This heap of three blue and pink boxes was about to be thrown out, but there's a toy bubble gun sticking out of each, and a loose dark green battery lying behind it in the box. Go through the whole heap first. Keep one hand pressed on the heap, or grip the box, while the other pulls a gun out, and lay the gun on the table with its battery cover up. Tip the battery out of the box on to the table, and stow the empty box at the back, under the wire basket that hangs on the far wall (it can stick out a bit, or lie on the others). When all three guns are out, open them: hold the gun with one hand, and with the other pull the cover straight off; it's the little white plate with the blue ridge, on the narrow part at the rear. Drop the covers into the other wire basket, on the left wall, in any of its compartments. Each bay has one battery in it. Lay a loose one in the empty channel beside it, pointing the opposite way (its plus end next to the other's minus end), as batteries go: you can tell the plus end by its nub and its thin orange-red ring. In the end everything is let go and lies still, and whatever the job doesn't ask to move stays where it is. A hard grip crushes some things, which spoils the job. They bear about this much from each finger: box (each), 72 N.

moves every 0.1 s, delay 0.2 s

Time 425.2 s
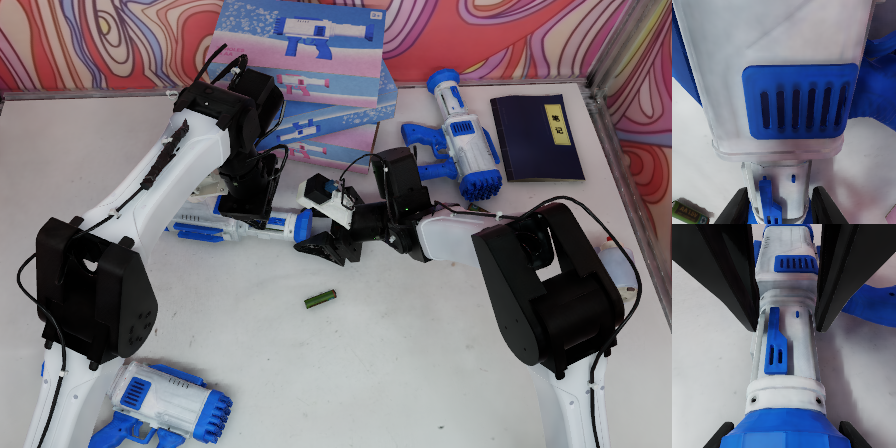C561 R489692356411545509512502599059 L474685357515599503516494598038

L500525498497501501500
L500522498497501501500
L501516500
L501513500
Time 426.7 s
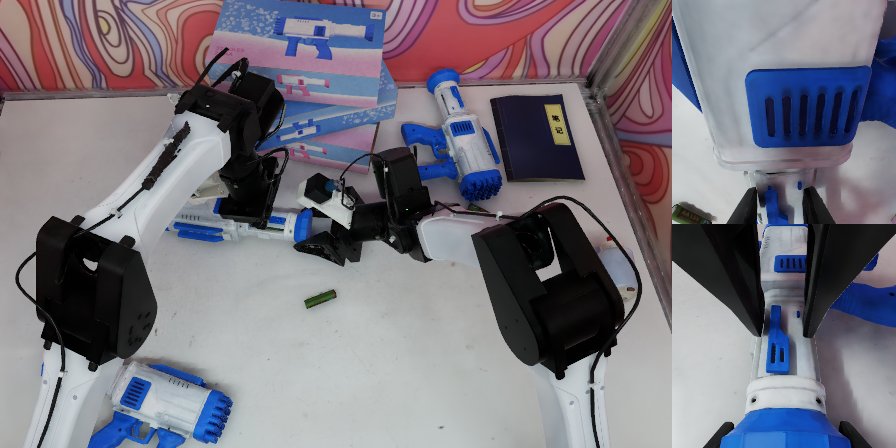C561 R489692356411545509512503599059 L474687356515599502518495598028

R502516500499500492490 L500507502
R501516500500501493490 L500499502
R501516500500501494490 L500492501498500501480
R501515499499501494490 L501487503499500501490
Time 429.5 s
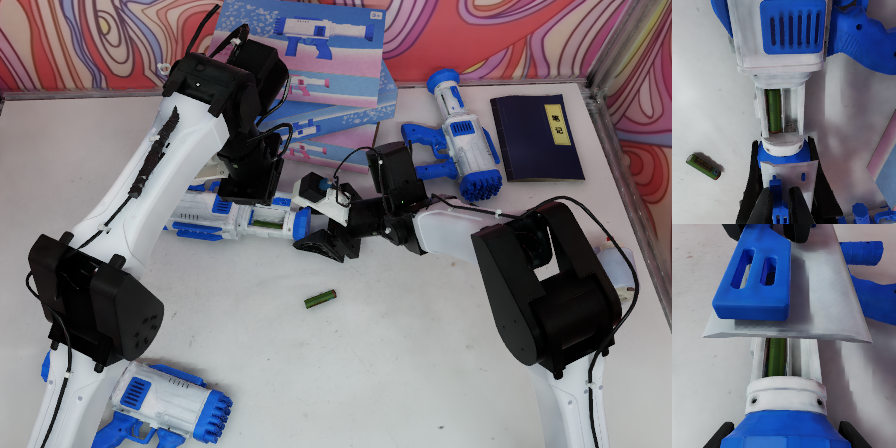C561 R488692357413549509510500600059 L477671355517598506518491598011

R503514496496502497490 L500507500
R503514496496502497490 L500506500
R503514496496502497490 L499506499
R503514496496502497490 L500505500
R503514496496502497490 L500505500
R503514496496502497490 L500503501
R503514496496502497490 L500503501
R503514496496502497490 L500503501
R503514496496502497490 L500503501
R503514496496502497490 L500503501
R503514496496502497490 L500503500
R503514496496502497490 L500502500
R503514496496502497490
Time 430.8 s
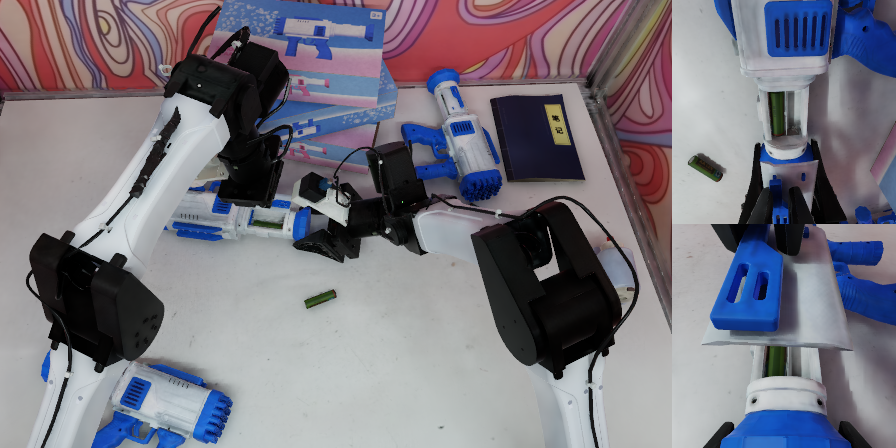C561 R488692357413549509510500600059 L477672355516599505518492598011

R503514496496502497490
R503514496496502497490
R502505497498502500490 L487491503505501504490
R501497498499501504490 L475482504509502508490
R501494498499501505490 L464471507513502511490
R501491499500501506490 L459452512520503511490
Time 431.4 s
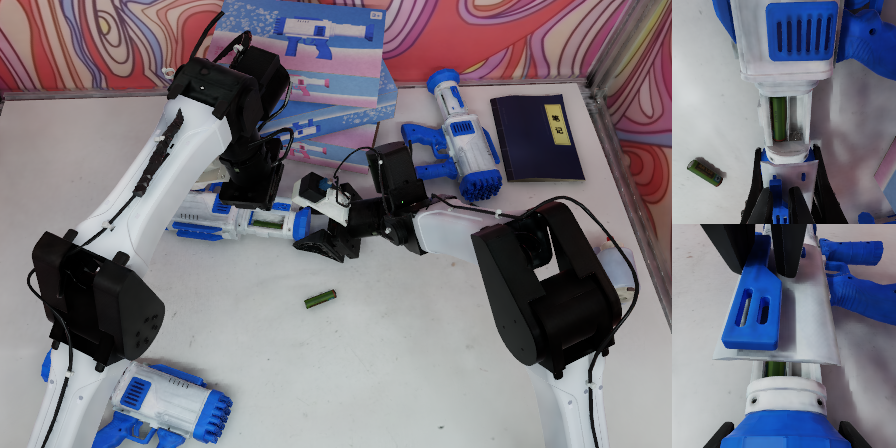C561 R488692357413549509510500600059 L476675354514599504518494598011

R500487500501501507490 L456445516522503511490
R500488500500501506535 L453448517521502512490
R500488500500500505535 L453454517519502514490
R500488500500500505530 L452460514517502516490
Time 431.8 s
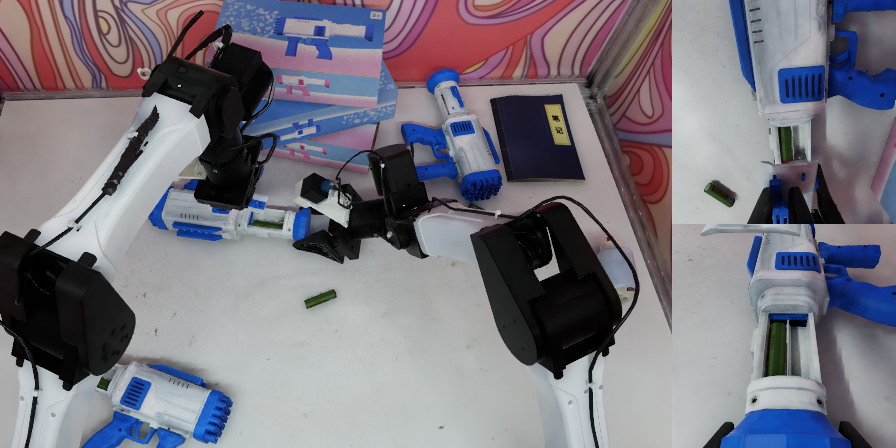C561 R489692357412547510511499599061 L466667355505599514522486597011

R499484502501500505500 L463469510513502513490
R499483503502500505500 L462465510512501514490
R499482503502500506500 L460461511512501515490
R498482504502499506500 L454456511513501517490
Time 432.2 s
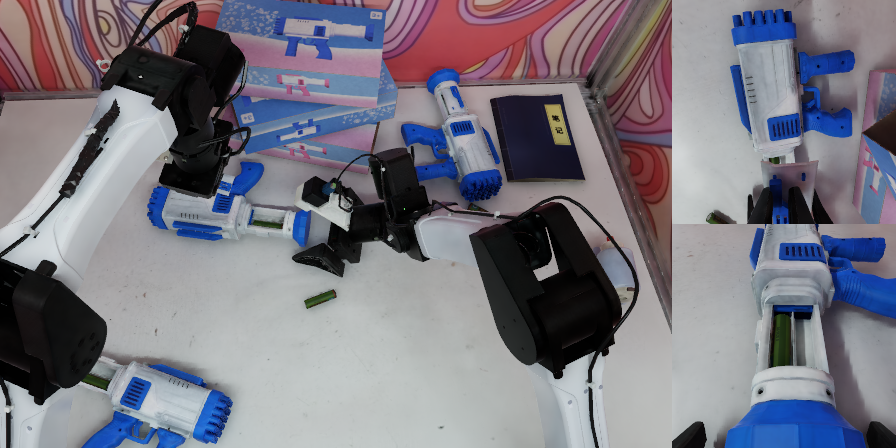C561 R489693356413548509511501599092 L456661357495597523525479594011

R498482503503499505500 L461458508511500514490
R497483502503498504500 L459454506511500515490
R498485502503499503500 L457451506511500517490
R499487502502499502500 L454450505510501519490
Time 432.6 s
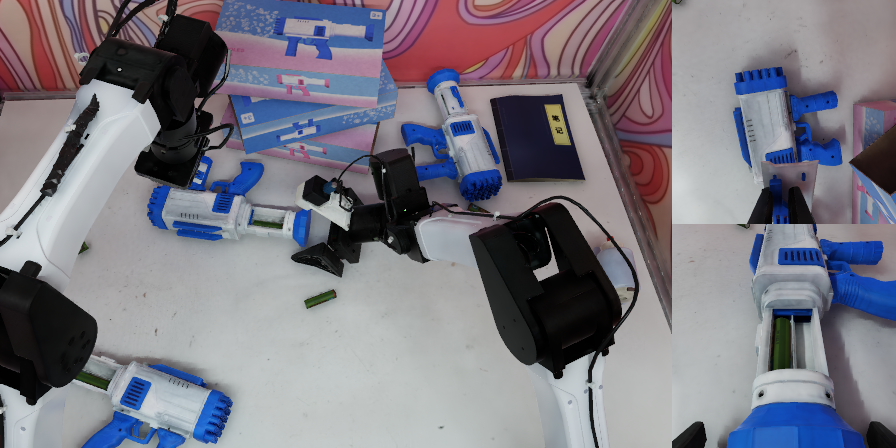C561 R489693356412546509511502599092 L446656360482594529529477593011

R509482500 L449448505510500521490
R518476497500500500500 L447448504510500522490
R526474495499501499500 L447450503510500523490
R533480499498505496500 L447450503510500523490
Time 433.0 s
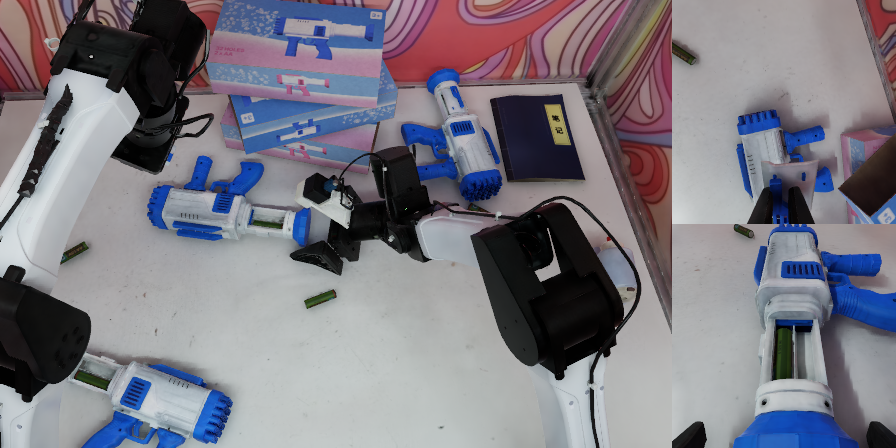C561 R489689356410544509510501599092 L436647363470589535534476591011

R536490501496509494500 L447446503511501523490
R536498503495511493500 L449446504511500523490
R535504507494514492500 L449447504511500523490
R535505512495516491500 L449448505511500523490
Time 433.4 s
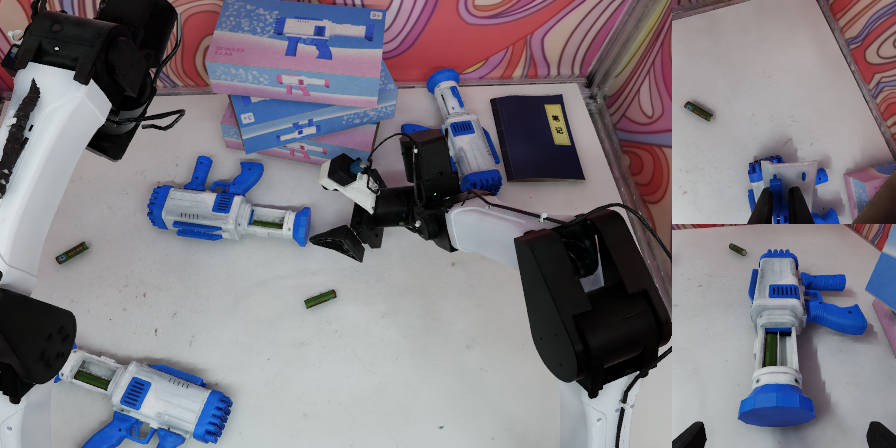C561 R498679357411543514516500599092 L424639364455580539539479590011

R535505515495518491500 L449448505511501523490
R535505517495519491500 L448445506510501522490
R535505517494520491500 L449443506510501522490
R536505517494520491500 L450442506509501522490
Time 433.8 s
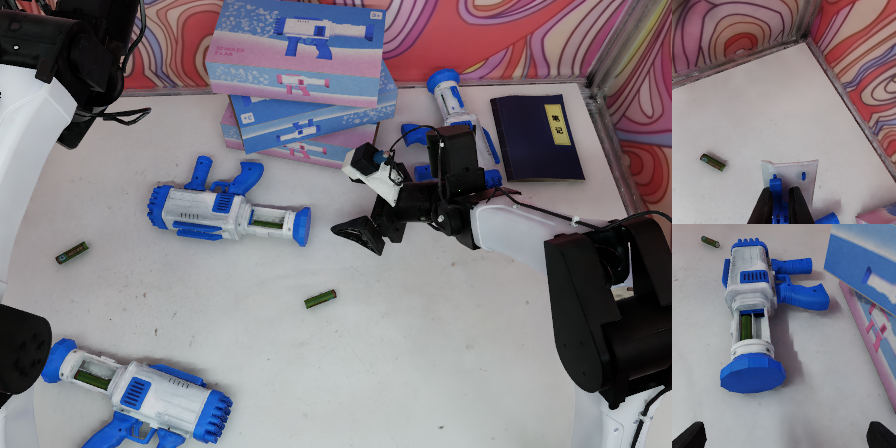C561 R506678360415547523526501597092 L413632366444571542544482588011

R528507512495516492500 L462451503508501518490
R529506512495516493500 L462451502506501517490
R530506513494517493500 L461449501505501517490
R535505515494519492500 L455446501504501518490
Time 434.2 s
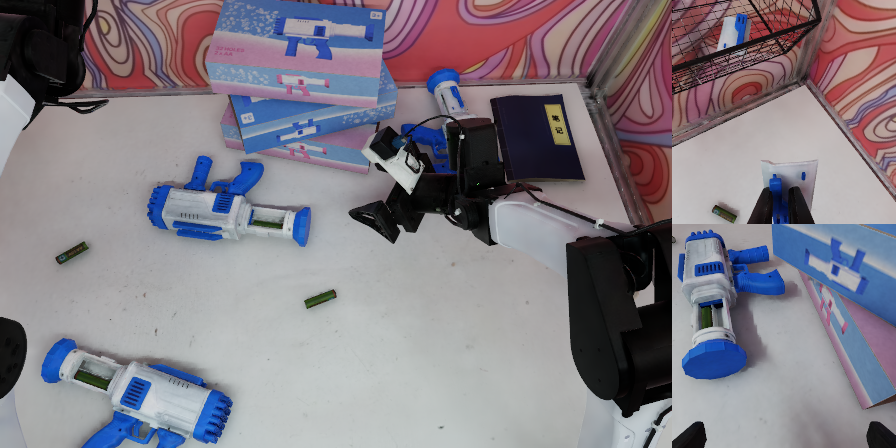C561 R515676366422552536542502591092 L400623368435560546550488586011

R529505512495516493500 L463448499505500515490
R530502513495516493500 L462446500506500515490
R531501515495517493500 L461444502506501515490
R535498518495519493500 L456446503506502516490
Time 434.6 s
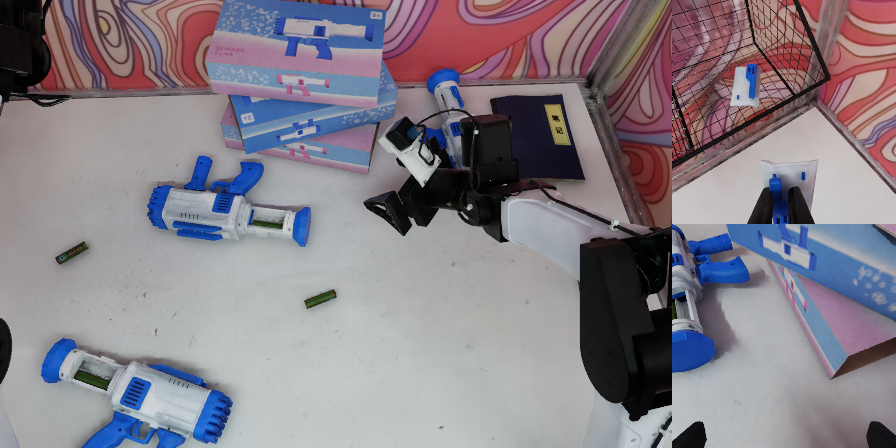C561 R522677369430556543554503584092 L390618370430554546553497585011

R542494524495522492500 L450452506506500514490
R546489527496524492500 L450461509506500511490
R539490522497520493500 L455467505506498509490
R540492521495521493500 L451478504504496508490
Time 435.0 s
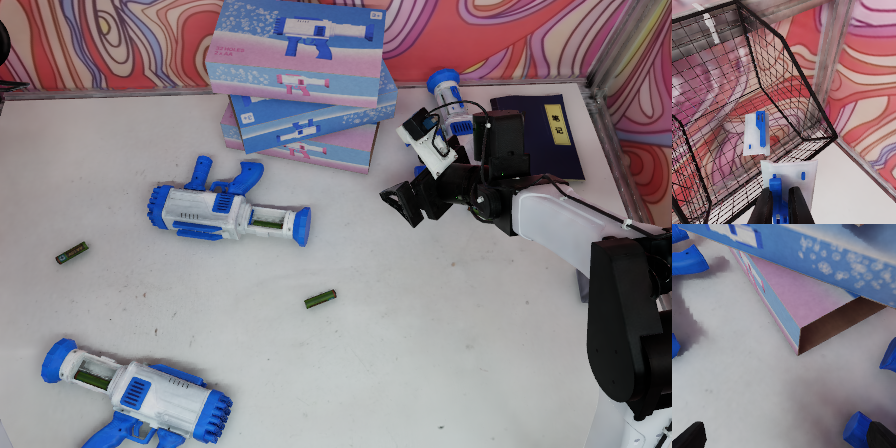C561 R531677373439562550567505574092 L381610373428548550558502581011

R543493521494523493500 L453487504503495506490
R537494519495520493500 L475486509504499505490
R541497520494521493500 L489482508506501504490
R544501519492523493500 L497479506507501503490
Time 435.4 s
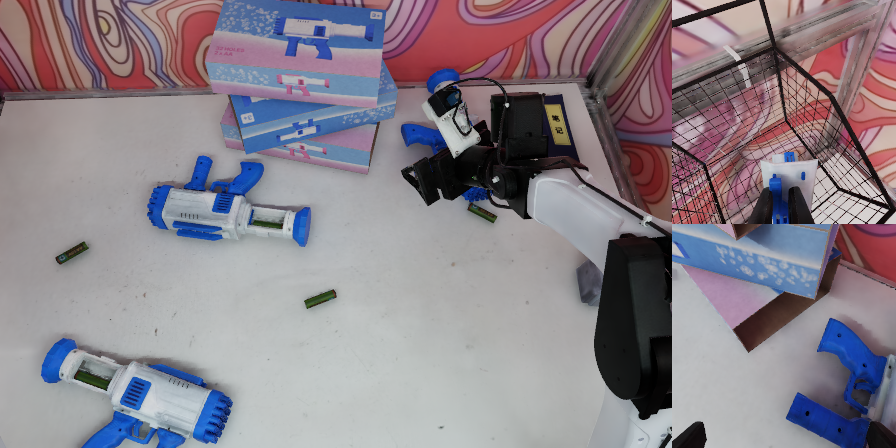C561 R541673380452565558579504561092 L367608373424545546554505584011

R538504516492520494500 L497477504508500503490
R541509517491521494500 L498477503508500503490
R540517515488521495500 L497480502507500503490
R537521513488519495500 L497483502506500503490
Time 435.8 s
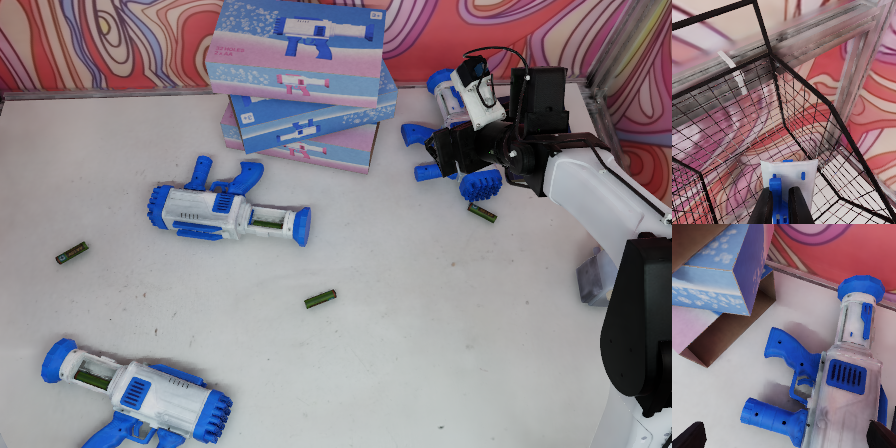C561 R550667386464567565589503546092 L366608374424545548555506583011

R533525511490517495500 L498485501505499502538
R527529509491514495500 L499488499504499501538
R522531509492512496500 L499492498503499501528
R519528509493510496500
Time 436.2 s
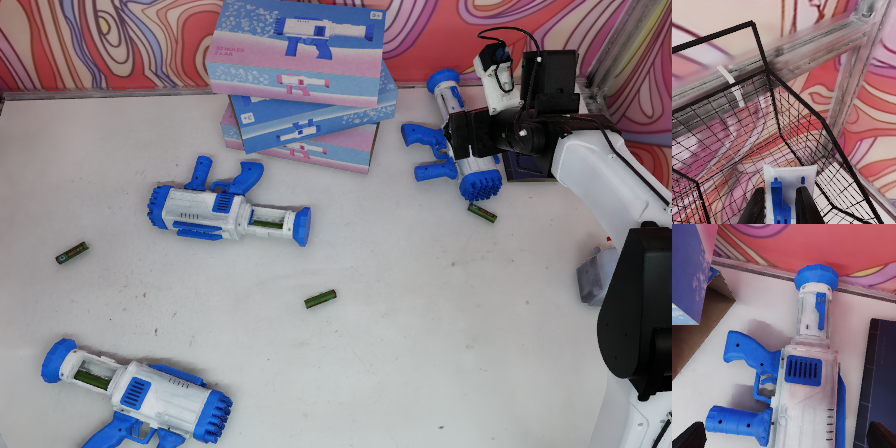C561 R558667390475571566595504532092 L366604375424541550556503583033

R516526507494507496500 L499504498
R513522507496506496500 L500502496
R511522506497504496500 L500499496
R510523506497504496500 L500498496
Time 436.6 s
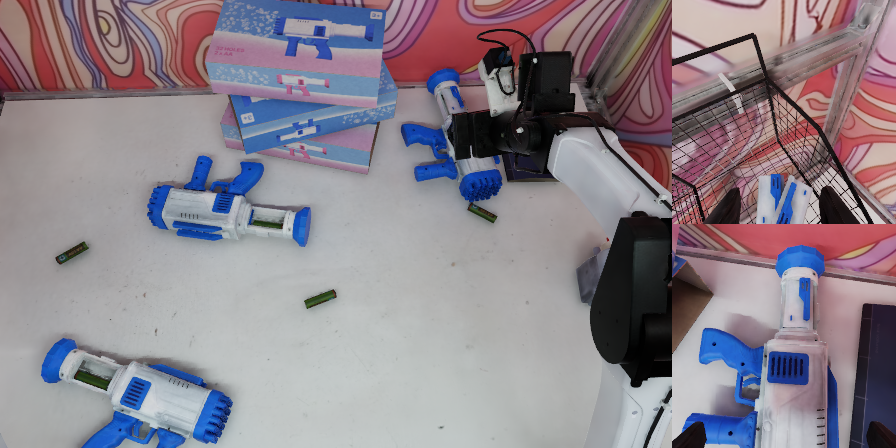C561 R561672392479574564596505526092 L365604376424540551556502583047

R509524507498504496500 L500496496
R510523507498504496500 L500495497
R509520507498504495500 L500495497
R509518506498503496500 L501496498
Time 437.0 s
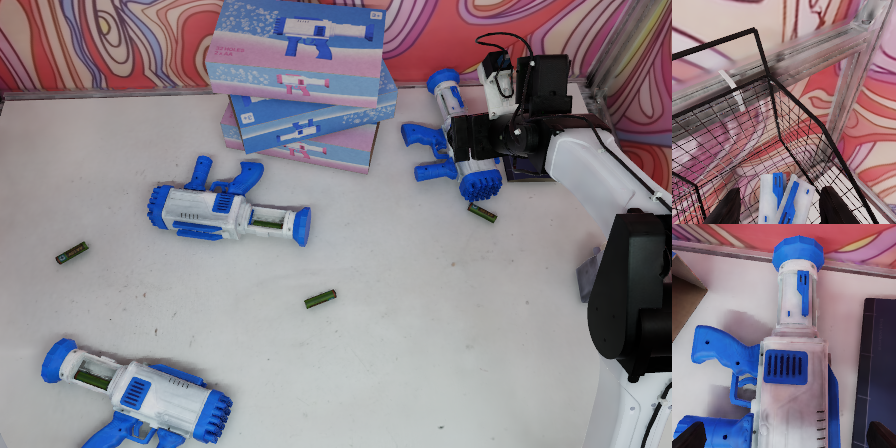C561 R561675392479575563597506525092 L365605375423541550555503583047

R509516505499503496500 L501497499
R508514505499503496500 L500497499
R508514505499503496500
R508515504498503496500
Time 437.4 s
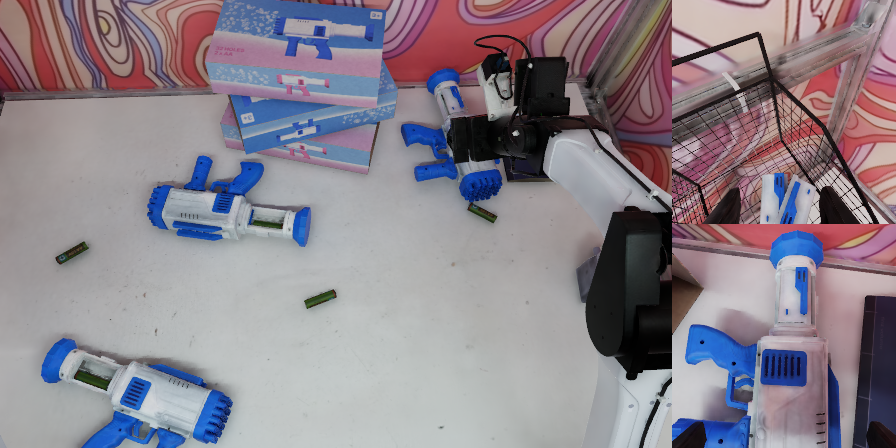C561 R562676392480575563597505525092 L365604375423540550555502583047

R507513504498502496500
R505508503499502497500
R504500503
R502495502
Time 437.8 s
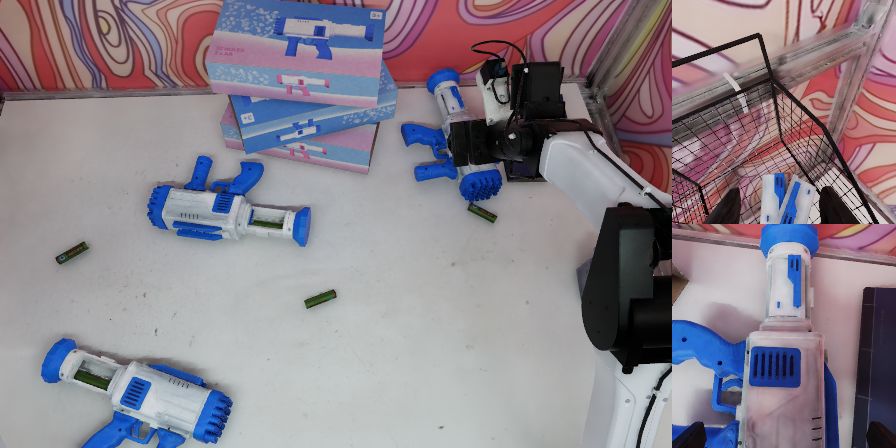C561 R563680393483577562597503523092 L365604375423540550555502583047

R501495502
R500497501 L501503501
L500503501
L500503501
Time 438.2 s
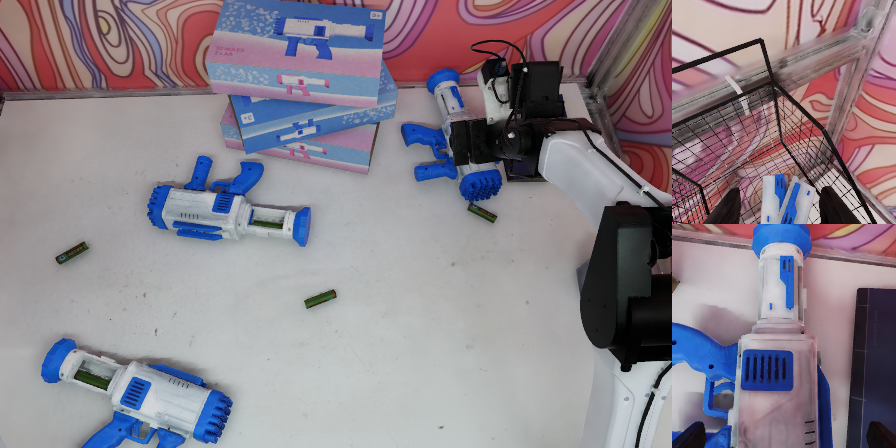C561 R564680394484577562598502522092 L365603375423540550555502583047

L500503501
L500502501
L500503501
L500503501
L500502501
L500502501
L500502501
L500502501
L500502501
L500502501
L500502501
R498507503 L514501496
R497515506 L528500491
R497517506 L529500490
R497521506 L534496483501499498500
R497521505 L532495476503497496500
R497520506 L533499471503496494500
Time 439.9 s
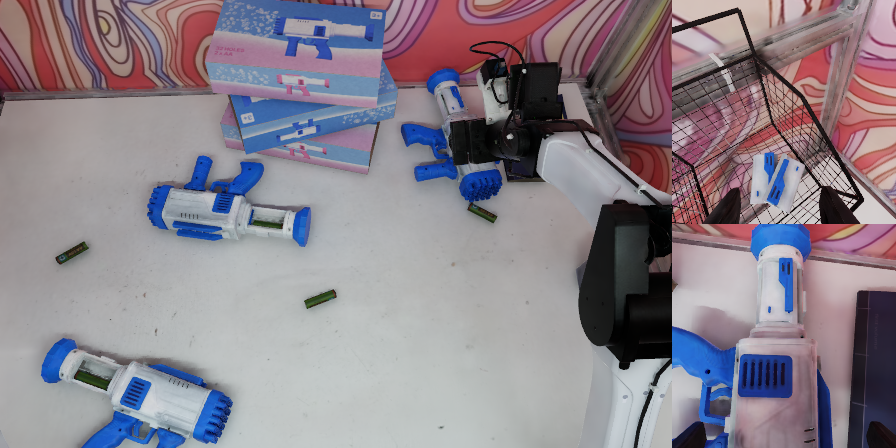C561 R564681395484576563598502522092 L373606375425542551557504582047

R497516505 L532506469503496492500
R497512503 L532512469504496490500
R497509502 L531518469503495489500
R497506502 L530520469503495487500
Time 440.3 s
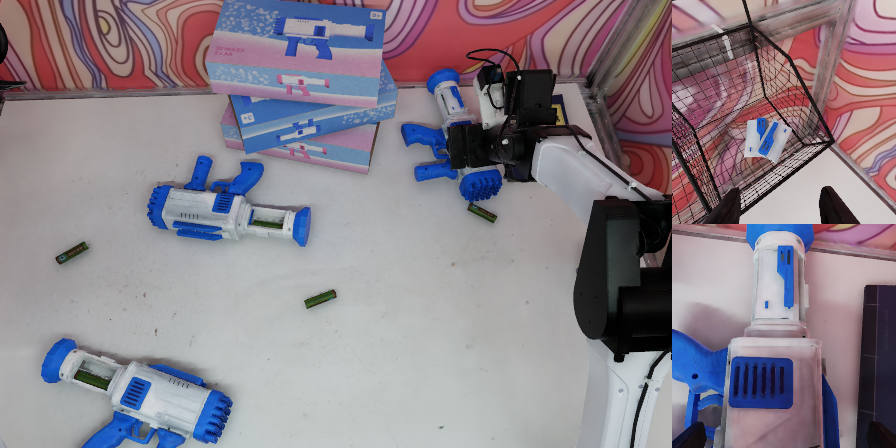C561 R564685396485576563598502522092 L385607369427545551557498582047

R497507501 L530520469502495486500
R497507501 L530522469500495486500
R497507501 L532522469498496484500
R498506500 L534525468496498483500
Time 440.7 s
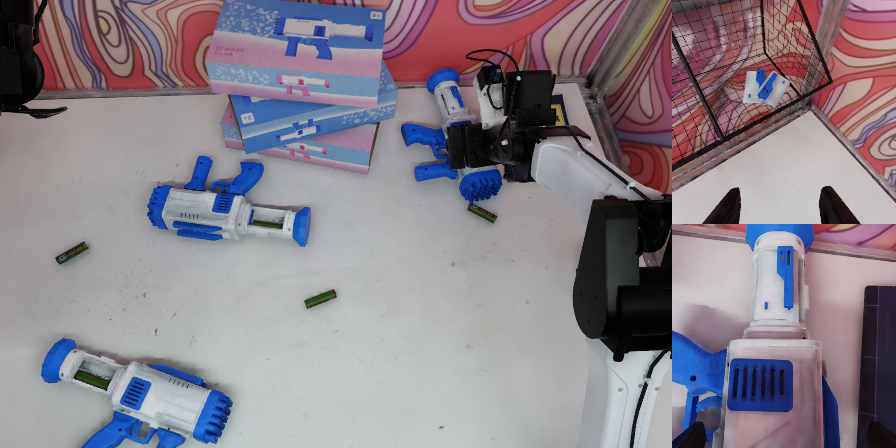C561 R564685396485576563598502522092 L395613361431552551554490584047

R499503500 L533527468494498483500
L533528466491499482500
R499498501 L534527466490499481500
L530525468489499482500
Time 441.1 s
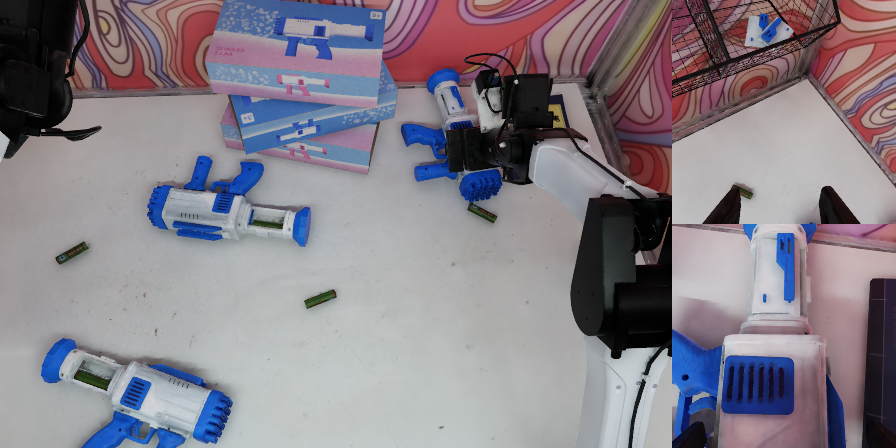C561 R564688396485577562598502522092 L406618354439562549551483585047

R499498501 L531525467489499482508
R500498501 L533525466489500481508
L531522468490500483505
L532523466489500482500
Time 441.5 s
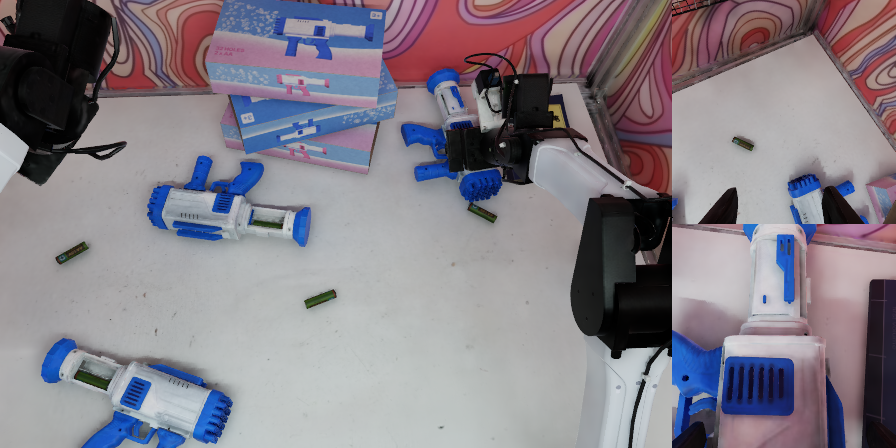C561 R564687396485577562598502522092 L416625348451575544547481586053

L533524466488500481500
L531524467488500483500
L533525467488500482500
L534525466488500482500
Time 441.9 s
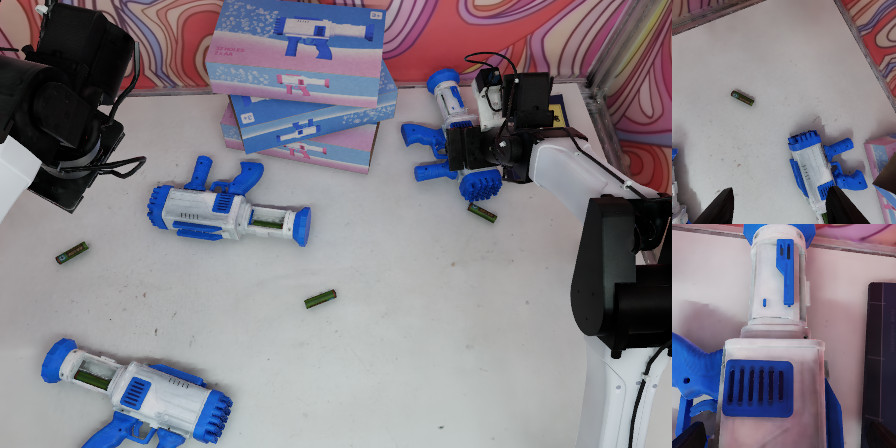C561 R564687396485576563598502522092 L425631341464585539545478587055

L532523467488500483500
L533523467487500483500
L534524466486500483500
L532524467486500485500
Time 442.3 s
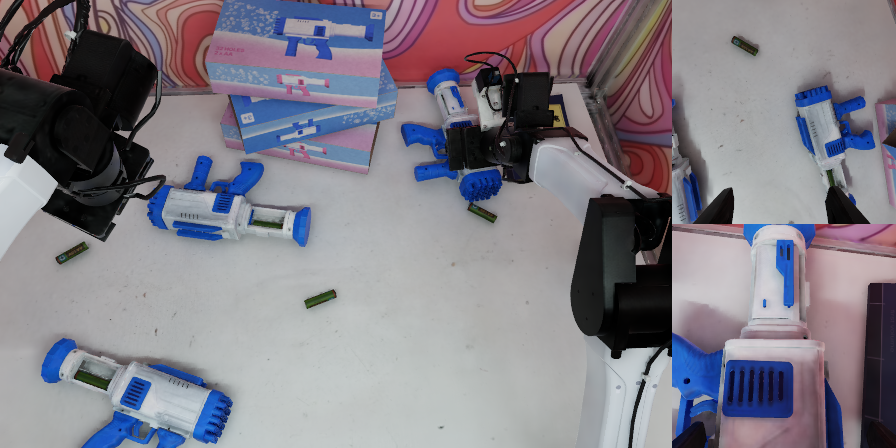C561 R564687396485576563598502522092 L435637335479592533542478588055

L533525467484499485500
L534524467482499485500
L530522470483499487500
L531525468480498488500
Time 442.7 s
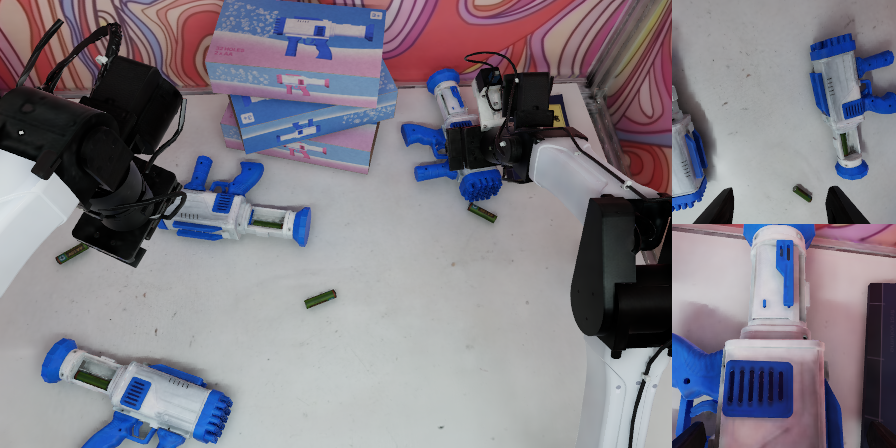C561 R564687396485576563598502522092 L445644328493597523540482590055

L530528467478498489500
L526528469479498491500
L523529470479498492500
L520526472481498494500
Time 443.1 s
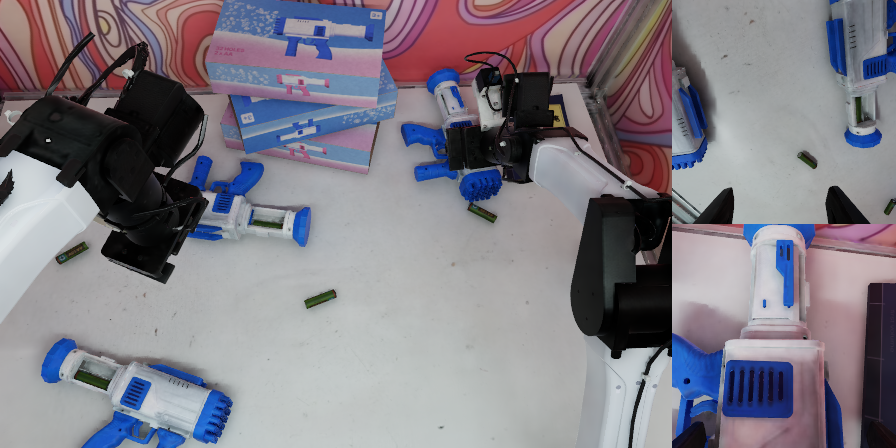C561 R564687396485576563598502522092 L455648323505599513537486592055

L518523475483498495500
L515521478485498496500
L510517481487498497500
L507516483489498498500
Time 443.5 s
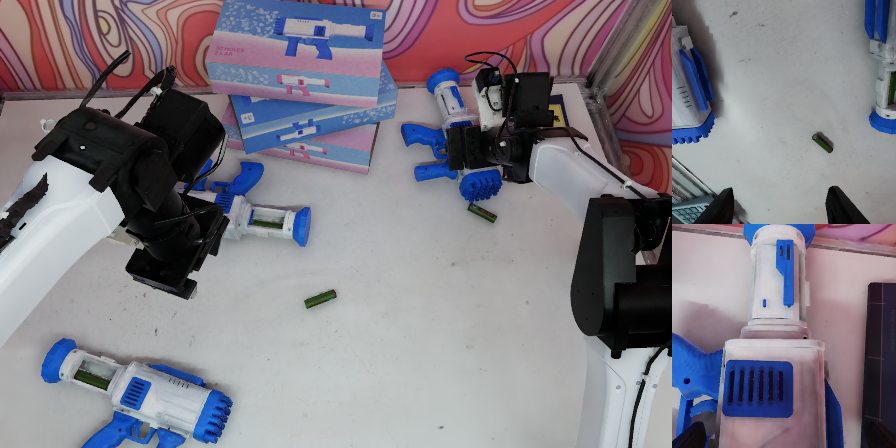C561 R564687396485576563598502522092 L461653318512599502536493593055

L507516484489498499500
L507517484490499500500
L507516484490499500500
L506517484490499500500
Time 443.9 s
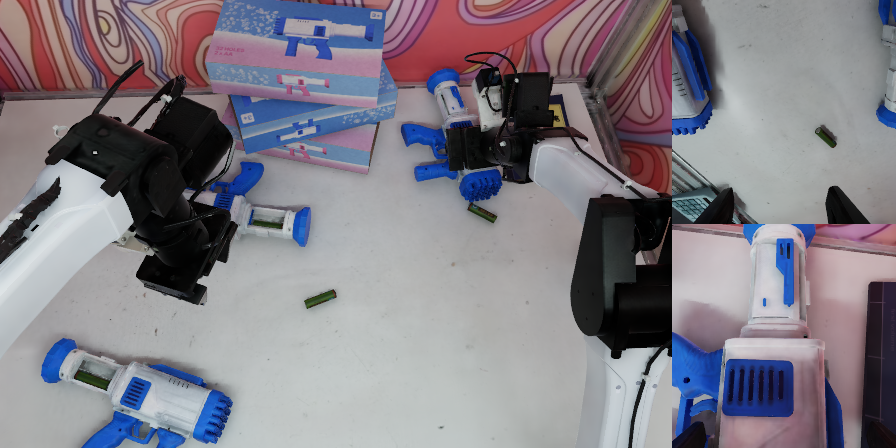C561 R564687396485576563598502522092 L463655317515599500535495594055

L505517484490499500500
L503515485490499501500
L502513486491499501500
L501512487491499501500
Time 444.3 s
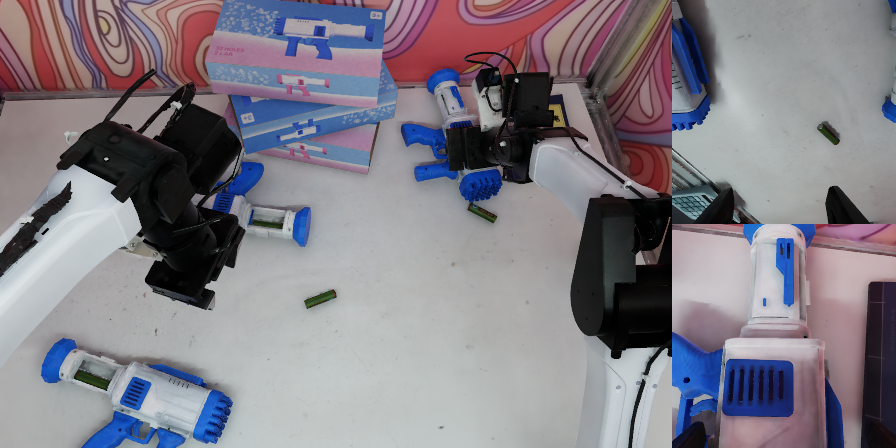C561 R564687396485576563598502522092 L465656316516599499535495594055

L500511487491499501500
L499511487491499501500
L499511487491499502500
L498510488492500502500
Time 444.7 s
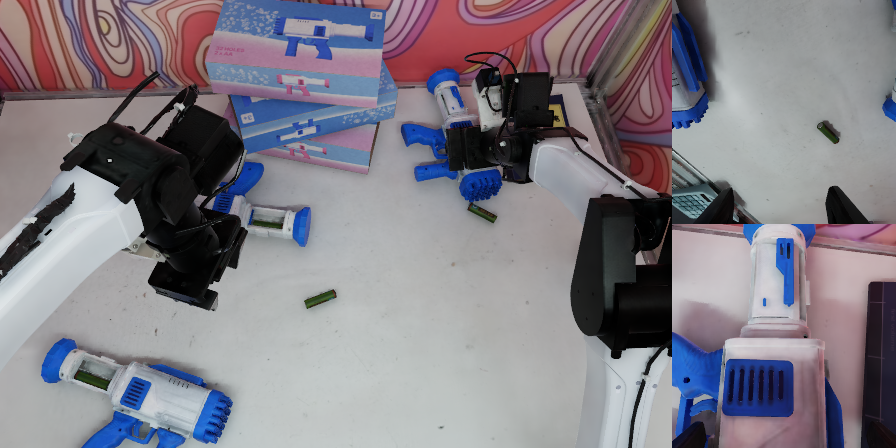C561 R564687396485576563598502522092 L466657316517599499534495594055

L498507490494500502500
L498503493496500501500
L499500496
L499499498
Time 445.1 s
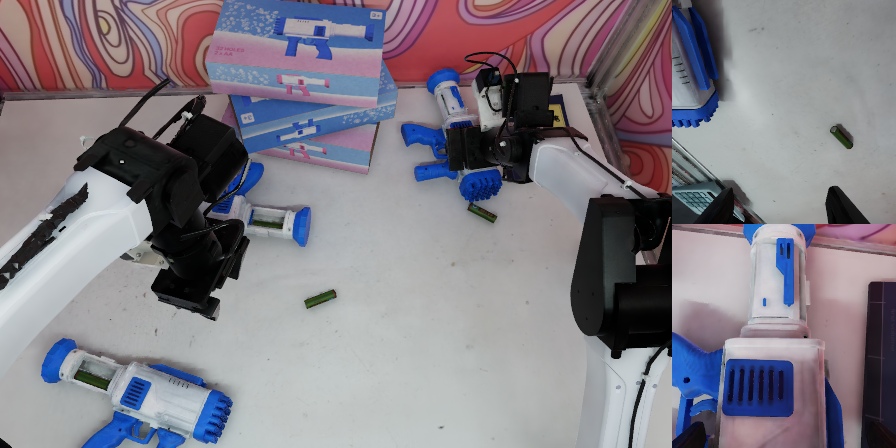C561 R564687396485576563598502522092 L466660313516598493534502594055

hold
hold
hold
hold
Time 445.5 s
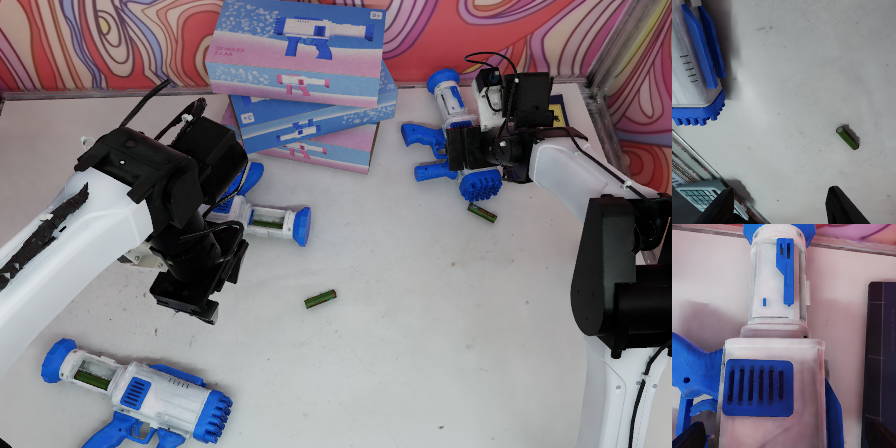C561 R564687396485576563598502522092 L466660312515598491534504594055

R500500500500501500460
R500500500500501500460
R500500500500501500460
R501500500500501500460
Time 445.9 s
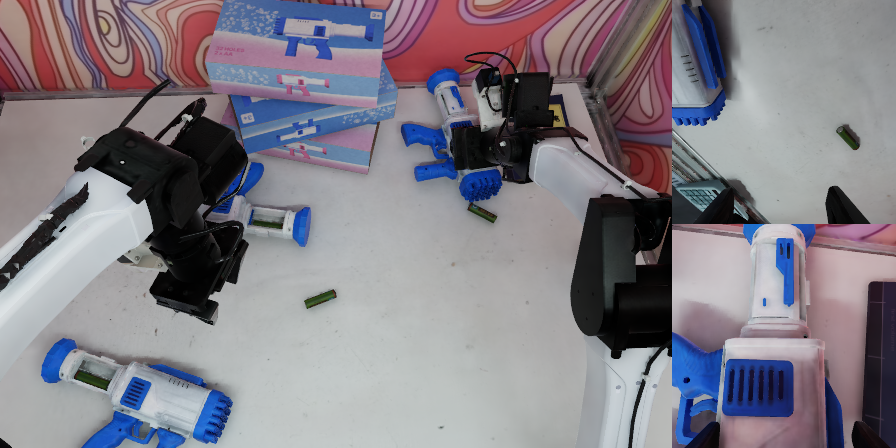C561 R563687396484576562598502522071 L466660312515598491534504594055

R501500500500501500460
R501500500500501500460
R501485499
R500470499
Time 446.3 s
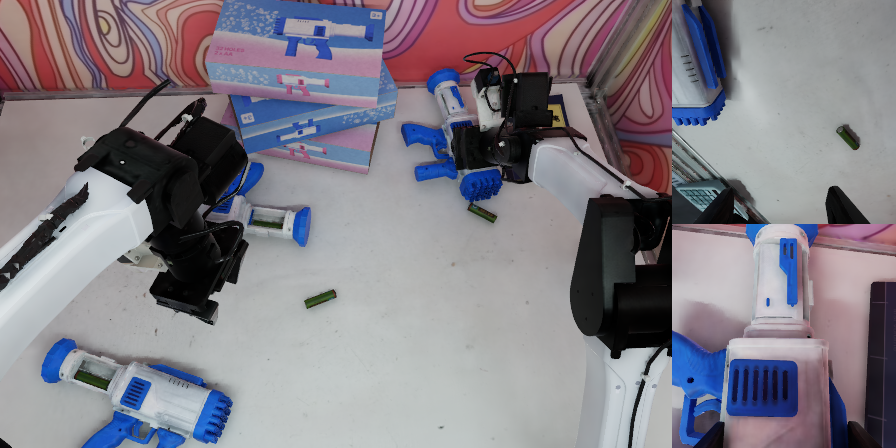C561 R563687396484576562598502522068 L466660312515598491534504594055

R500464499
R497461486505496500490
R494458475510493500490
R491454463514489500490
R490452477515490500490
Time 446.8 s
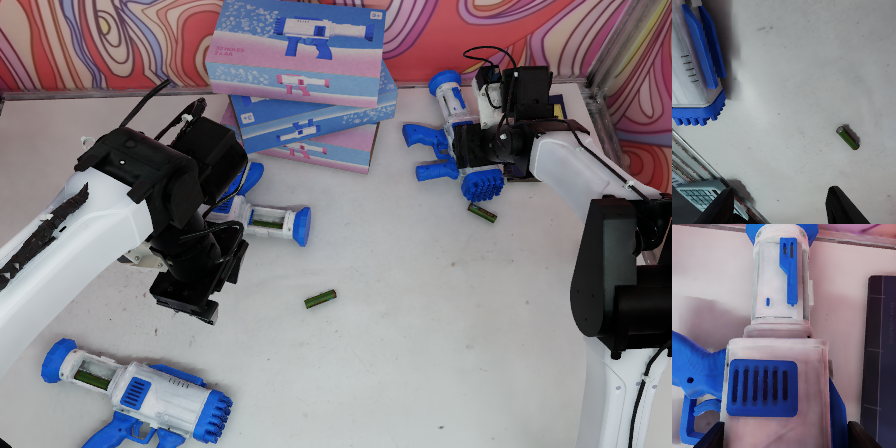C561 R563686393485579559598502521068 L466660312515598491534504594055

R486449483519487501490
R483447487524485502490
R480444478527483502490
R481442488526485503490
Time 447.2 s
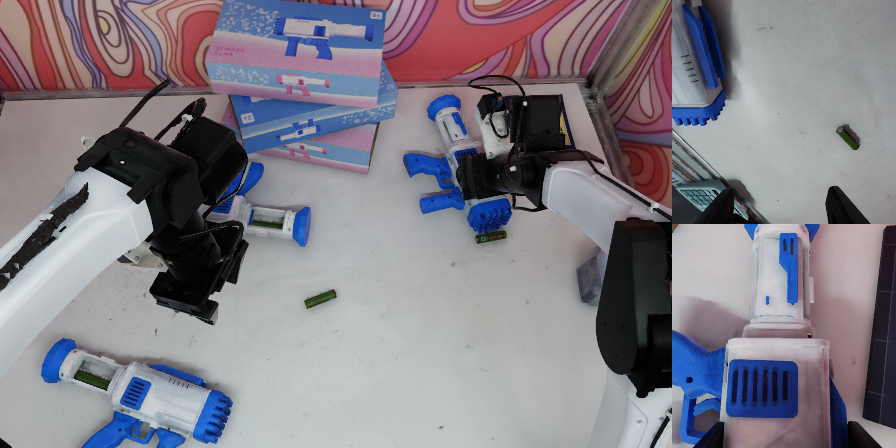C561 R563686379483580557596502527068 L466660312515598491534504594055

R478439493527484503490
R475438495528483504490
R472440485528482504490
R475444490525484504490
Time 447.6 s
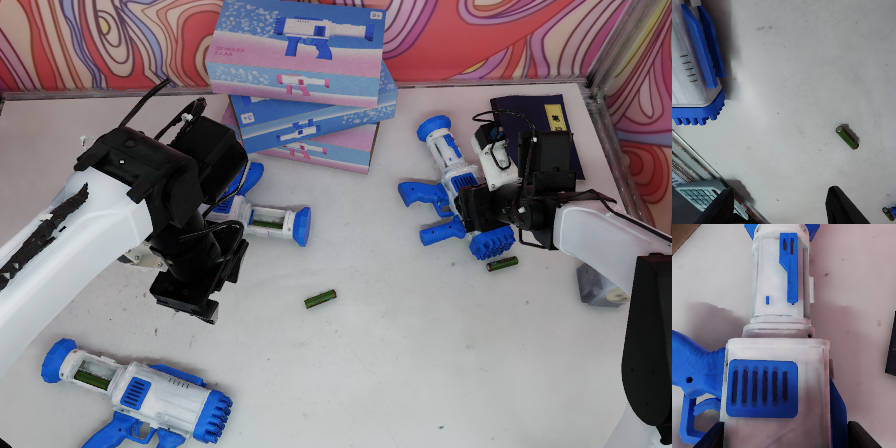C561 R560685367476577559593501536068 L466660312516598491534503594055

R472447490524483504490
R470450489523483504490
R467452481522481504490
R471454487520483504490
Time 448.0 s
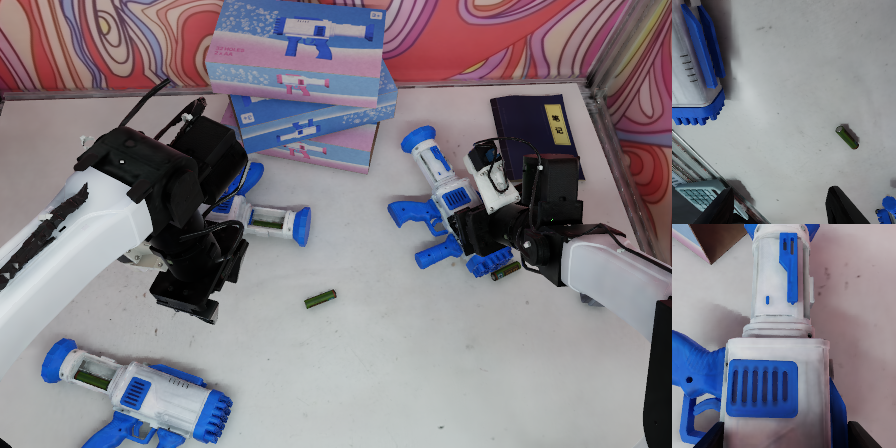C561 R555682357468573560589500546068 L466660312516598491534503594055

R470454487519483505490
R469457485519483505490
R465460476517482505490
R469462483517484505490
